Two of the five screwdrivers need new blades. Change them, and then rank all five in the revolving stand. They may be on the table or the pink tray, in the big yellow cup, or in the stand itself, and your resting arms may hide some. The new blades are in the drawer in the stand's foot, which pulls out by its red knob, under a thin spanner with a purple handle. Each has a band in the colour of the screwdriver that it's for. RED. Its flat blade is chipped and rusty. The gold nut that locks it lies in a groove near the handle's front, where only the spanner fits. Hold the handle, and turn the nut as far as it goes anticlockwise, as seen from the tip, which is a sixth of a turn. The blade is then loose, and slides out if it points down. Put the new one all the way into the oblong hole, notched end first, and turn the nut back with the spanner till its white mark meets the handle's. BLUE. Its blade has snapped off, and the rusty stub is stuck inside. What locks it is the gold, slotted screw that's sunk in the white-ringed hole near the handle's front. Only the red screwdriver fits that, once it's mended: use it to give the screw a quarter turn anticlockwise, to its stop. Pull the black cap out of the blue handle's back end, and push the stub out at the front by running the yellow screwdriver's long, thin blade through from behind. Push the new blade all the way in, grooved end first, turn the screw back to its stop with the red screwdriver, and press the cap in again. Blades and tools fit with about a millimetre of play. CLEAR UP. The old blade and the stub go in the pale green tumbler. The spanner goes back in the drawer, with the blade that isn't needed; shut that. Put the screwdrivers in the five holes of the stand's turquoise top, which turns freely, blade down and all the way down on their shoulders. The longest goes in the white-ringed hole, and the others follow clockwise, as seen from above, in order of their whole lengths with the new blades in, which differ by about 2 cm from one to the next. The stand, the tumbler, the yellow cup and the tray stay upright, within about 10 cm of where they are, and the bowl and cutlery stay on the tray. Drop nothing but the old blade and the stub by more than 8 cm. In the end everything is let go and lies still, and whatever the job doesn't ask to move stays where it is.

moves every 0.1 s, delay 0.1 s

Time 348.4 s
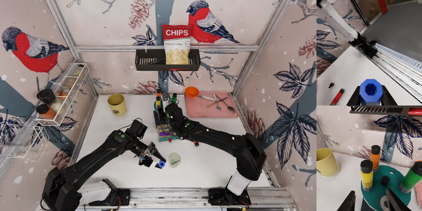C550 R505659386467530590594499534045 L507667305583539460445548432026

R494517513496502496500
R494516512496502496500
R493515512497502496500
R494515513497502496500
R496516511497502496500
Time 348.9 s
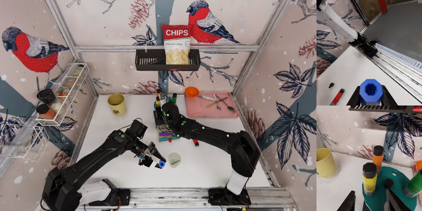C550 R502660389469531590594499533045 L507667305583539460445548432026

R497515509497502496500
R499514507497501496500
R499513506497501496500
R499513506497501496500
R498513506497501496500
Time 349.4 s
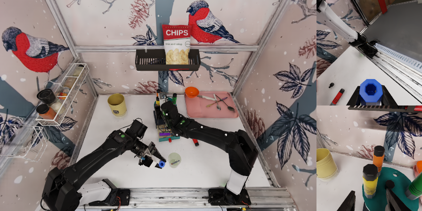C550 R502661390469531590594499533045 L507667305583539460445548432026

R499512505497501496500
R500510502498501497500
R501505501
hold
hold
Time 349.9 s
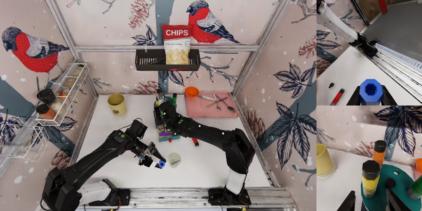C550 R502664391471535589595496532045 L507667305583539460445548432026

hold
R498501507
R496503512500501500500
R496504512
R496505510500501500500
R496505508
